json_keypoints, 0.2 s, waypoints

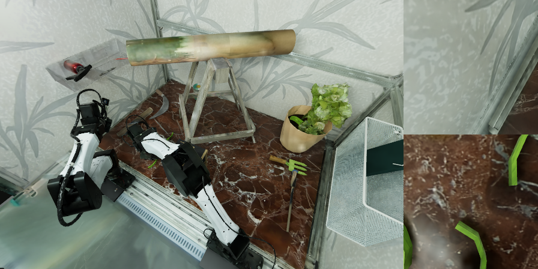R 171 197 35, 28 22 -93, 57 -82 -3, 29. L 144 497 150, 42 73 -53, 50 -68 -54, 22. Camera -117 -236 782, 54 32 -78, 51 -86 0
{"right": {"points": [136.8, 170.6, 146.8, 156.9, 217.8, 35.5, 184.7, 177.2, 34.2]}, "left": {"points": [93.5, 408.6, 213.7, 154.5, 482.5, 138.6, 133.5, 510.9, 161.2]}}

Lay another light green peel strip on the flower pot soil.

{"right": {"points": [141.0, 170.0, 130.4, 159.8, 214.4, 17.7, 188.6, 173.3, 17.5]}, "left": {"points": [93.5, 408.6, 213.7, 154.6, 482.5, 138.6, 133.5, 511.0, 161.2]}}
